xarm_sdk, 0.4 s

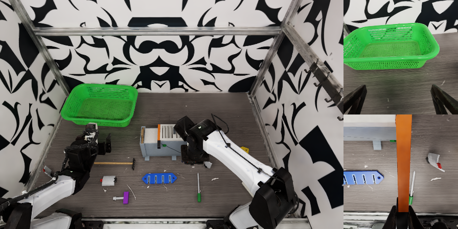R 225 -149 154, 10 1 -100, 2 -100 0, 13. L 356 259 141, 95 -1 -31, -4 -99 -10, 90. Camera -108 -57 884, 62 -1 -79, -1 -100 1
right.set_servo_cartesian([225.1, -149.5, 153.8, -179.8, -5.5, 1.3])
right.set_gripper_position(122)
left.set_servo_cartesian([355.6, 259.0, 140.9, -162.6, -71.0, -18.8])
left.set_gripper_position(850)

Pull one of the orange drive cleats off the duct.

right.set_servo_cartesian([208.1, -149.4, 151.5, -180.3, -6.0, 1.5])
right.set_gripper_position(0)
left.set_servo_cartesian([355.6, 259.0, 141.0, -162.5, -71.0, -18.8])
